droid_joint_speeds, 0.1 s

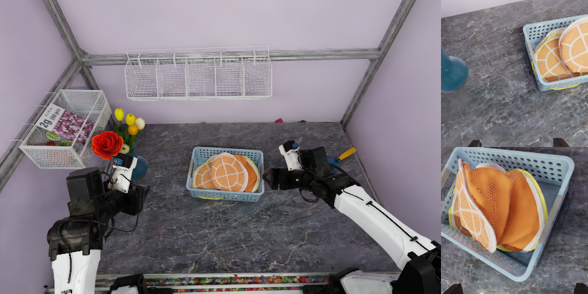R joints 20 75 57 -28 -17 14, 335 -138 191, 55 48 -68, 32 -87 -37, 79. L joints 9 47 63 -57 20 16, 243 281 296, 75 -24 -61, -30 -95 0, 52. Camera -101 49 892, 63 0 -78, -2 -100 -1

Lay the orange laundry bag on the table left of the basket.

[0.01, 0.05, 0.06, -0.01, -0.09, 0.01, 0.16, 0.01, 0.09, 0.18, -0.15, 0.04, 0.07, 0.45]
